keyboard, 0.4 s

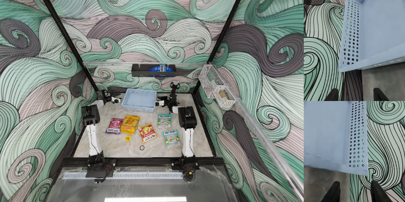R 76 784 680, -72 28 63, 1 -91 42, 38. L -327 796 725, 79 28 55, -1 90 -44, 41. Camera 894, 1 77 64, 100 -1 0

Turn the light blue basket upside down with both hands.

R> a1 f1 w1 i1 q1 l2 L> d5 f2 w4 i1 e2 j2 x1
